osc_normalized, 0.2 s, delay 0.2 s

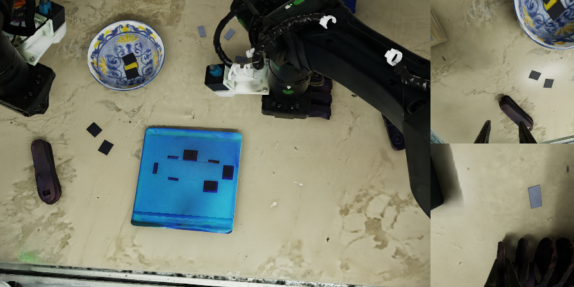R 335 -65 32, 0 0 -100, 99 -11 0, 7. L 309 297 107, 0 0 -100, -42 -91 0, 29. Camera 3 2 860, 31 4 -95, 1 -100 -4

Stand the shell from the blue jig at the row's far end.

[-0.004, -0.001, -0.004, 0.000, 0.000, 0.000, 1.00, 0.000, 0.000, 0.000, 0.000, -0.003, 0.000, 0.40]
